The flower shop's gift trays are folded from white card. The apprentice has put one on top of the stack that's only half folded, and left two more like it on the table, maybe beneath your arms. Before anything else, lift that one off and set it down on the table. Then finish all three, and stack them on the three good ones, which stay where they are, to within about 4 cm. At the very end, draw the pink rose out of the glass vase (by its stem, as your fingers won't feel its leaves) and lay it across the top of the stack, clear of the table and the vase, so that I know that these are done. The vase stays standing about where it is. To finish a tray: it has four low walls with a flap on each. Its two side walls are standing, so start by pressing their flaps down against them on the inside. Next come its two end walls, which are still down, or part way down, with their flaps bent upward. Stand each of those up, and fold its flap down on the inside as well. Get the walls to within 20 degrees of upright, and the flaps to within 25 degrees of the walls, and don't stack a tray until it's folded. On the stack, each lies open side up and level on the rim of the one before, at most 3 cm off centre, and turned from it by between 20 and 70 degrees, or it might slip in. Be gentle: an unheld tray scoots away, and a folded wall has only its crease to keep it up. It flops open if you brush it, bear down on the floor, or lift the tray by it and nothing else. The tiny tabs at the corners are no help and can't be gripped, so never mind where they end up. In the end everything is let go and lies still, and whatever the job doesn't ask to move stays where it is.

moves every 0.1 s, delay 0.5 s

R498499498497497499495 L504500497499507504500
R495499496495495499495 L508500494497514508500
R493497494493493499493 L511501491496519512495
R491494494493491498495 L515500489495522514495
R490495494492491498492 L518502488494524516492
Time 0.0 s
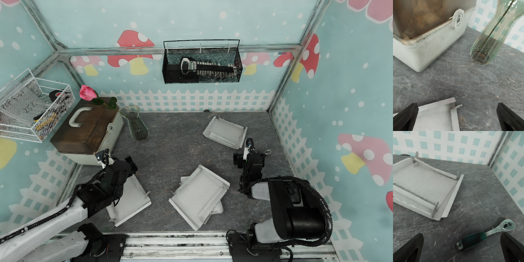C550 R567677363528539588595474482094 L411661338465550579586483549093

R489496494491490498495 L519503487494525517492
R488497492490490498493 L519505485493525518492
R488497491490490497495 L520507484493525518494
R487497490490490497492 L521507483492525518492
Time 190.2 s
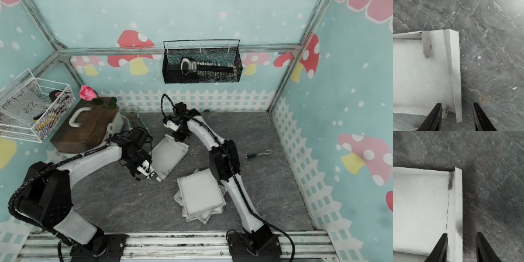C550 R474685390471593524550493586034 L439683343513598516434520428035

R500497500
R500497500
R500497500
R500497500
R500497500
R500497500
R495497500502498501500 L502500499500498501500
R490497500504497502500 L505500497500495501500
R491503501502497501500 L506510499500495501500
R493508500500498500500 L503518502500496501500
R496508502 L500521504500496501500
R498516502 L499522506500497501500
R500525500497499498500 L499522506
R500528500497499498500 L499519506
R500529500497499498500 L499517505
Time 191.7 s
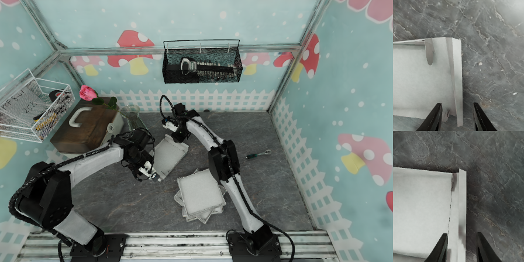C550 R472685389470592525548492587034 L441684342513598516435521427035

R500526500 L499516505
R500522500 L498514503
R500522500 L498513503
R500519500 L498512502
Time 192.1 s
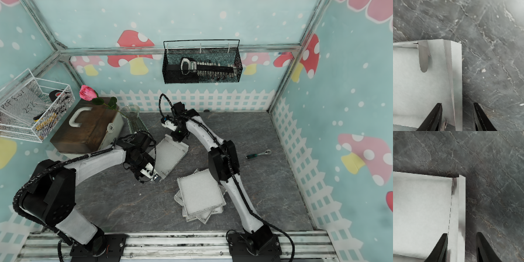C550 R472686390470592525548492587034 L441689343514598516436521426035

R499517501500499500495 L497511501499498502495
R500517500499499500495 L497511500498498502495
R500513500499499500492 L497510500498498502492
R499508501500499500492 L497509501498498502492
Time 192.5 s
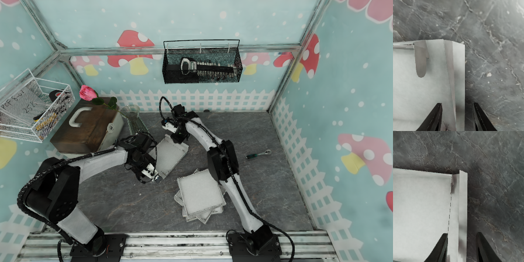C550 R472689390471593524548492587034 L442691344514598517436522426035

R499508501500499500493 L497508501498498502493
R499508501 L497508500498498502500
R500508500 L497506501
R500508499 L498502502
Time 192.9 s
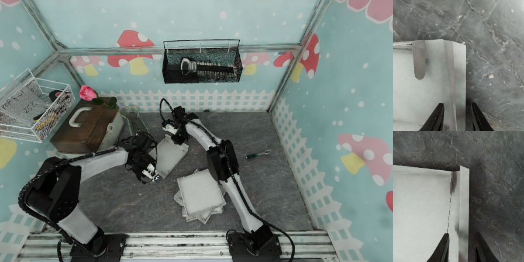C550 R472691390471593524548493587026 L442692344514597517436522426026

R500509498 L499500502
R501507498499500500495 L500499502501500500495
R501506499499500500495 L500499502501500500495
R500503499499500500492 L500499501501500500492
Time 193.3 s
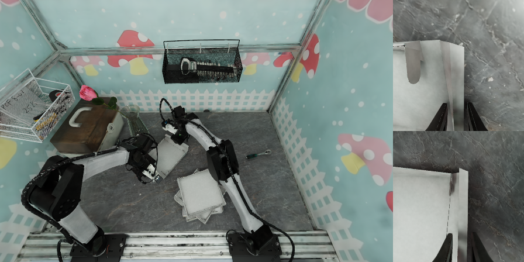C550 R472691390471592525548492587022 L441694344513598516437520425021

R499497501500500501492 L500499501500500500493
R499496501500500501493 L500499500500500500494
R499495502501500501495 L500499500500500500495
R500496502501500500495 L500499500500501500495
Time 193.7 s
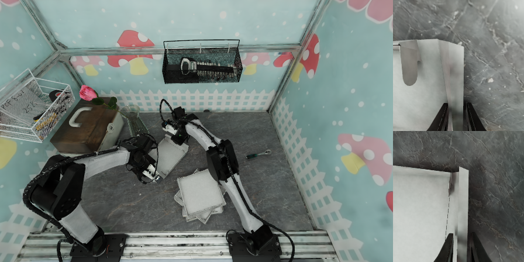C550 R472694390471593524548492588017 L441694344512598516437520425017

R501497502501500499495 L500499499500501500506
R501498502501500499506
hold
R501500499 L499498498
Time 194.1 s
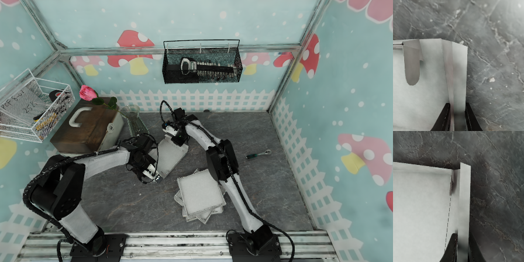C550 R472694389470593523548493588010 L441694344512598517438520425014

R501498499 L499496499
R501498499 L500496499
R501498499 L500496498
R501499499 L500497498
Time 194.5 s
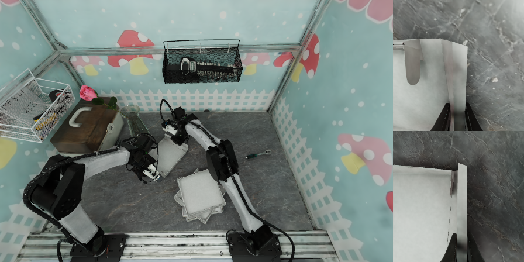C550 R471693390470592524549494587010 L441694345512598517438521424014

R501498499 L500498498
R501498499 L499498499
R501498499 L499498499
R501498499 L500498499
R501498499 L500498499
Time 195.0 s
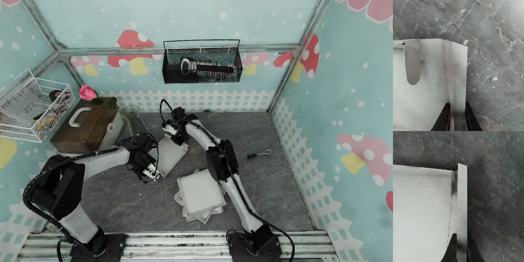C550 R471693390470593524548493587010 L441694345512598517438521424014

R501498500
R501498500
R501498500
R500498500
R500498500
R500498500
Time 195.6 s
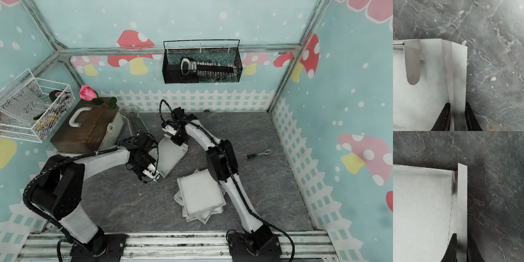C550 R471693389471593523548493587010 L441694344512598516438520424014

R500498500
R500498500
R500498500
hold
hold
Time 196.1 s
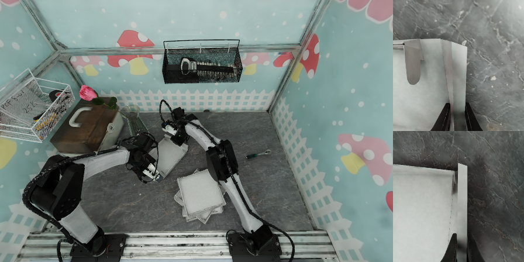C550 R471693389471593523548493587010 L441693344512598517437521425014

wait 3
R500498500
R500498501
R500497501
R500497501
R500497501
R498495499
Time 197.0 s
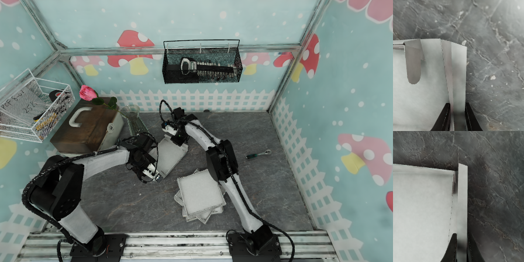C550 R471694389471593523548493587010 L441693344513598517437521425014

R497493496
R495492494
R494493493
R494496493
R494499492
R495501493498501501517 L501500502
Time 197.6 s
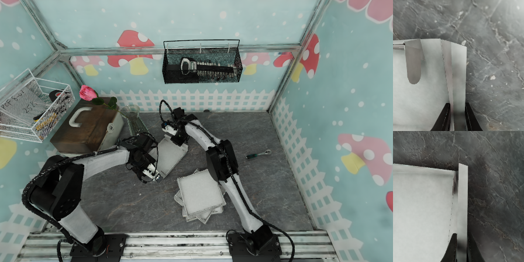C550 R471693389471593523548493588010 L441693344512598516437521425014

R496502495498501501517 L502500502
R496502497498502502511 L502500502
R496502497497504502500 L503500503
R496501497497505502500 L502500503
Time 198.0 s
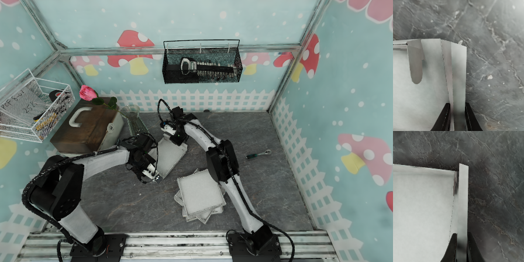C550 R471690388472593525547491588010 L441693344512598516437519425014

R495501498497505503500 L503500503
R496492498497505502500 L503500503
R496484499497504502500 L502500502
R498478502498504502500 L502500502
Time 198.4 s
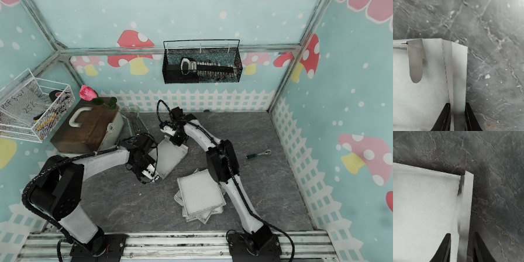C550 R471690387472593525543489589026 L441693343511598515435519426014

R501481505498505502500
R509498507498506502500
R515512512498506502500
R516520513498506501495
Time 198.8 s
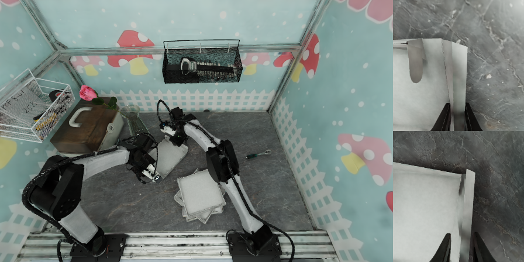C550 R470686388471592526546490588026 L441693344512598516436520426014

R513511519500507502495
R506507516501505503492
R501511511500504502495
R498517506498503500500
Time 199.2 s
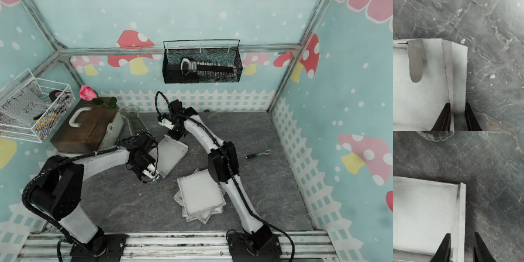C550 R470681389470592527548490587026 L441693344512598517437520425014

R497523503495502499500
R495525499495502499500
R495530493494502498500
R494530486493502498500
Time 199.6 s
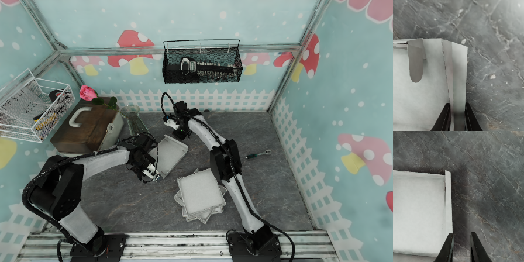C550 R475683392471591529552489585017 L441693344512598517437521425014

R491524486495502498500
R489514489
R490505492
R491500494501503502500
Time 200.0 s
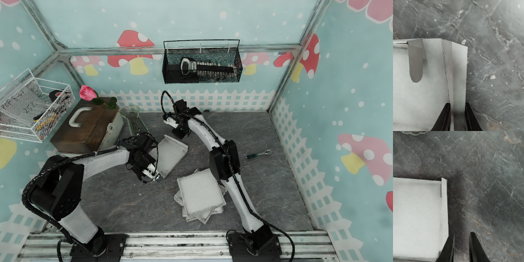C550 R474684393471591529552490585017 L441693344512598517437521425014

R492495496502503502500
R493495498502502502500
R492496499502502502500
R493499497
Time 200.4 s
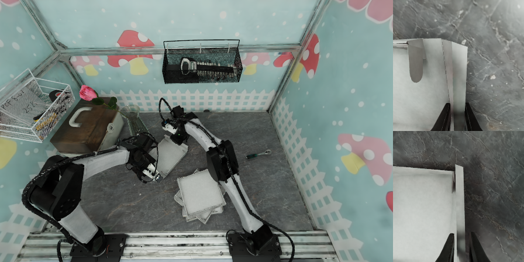C550 R472691387474594523551493586017 L441693344512598517437521425014

R495500498
R496501499
R496503501
R498503502
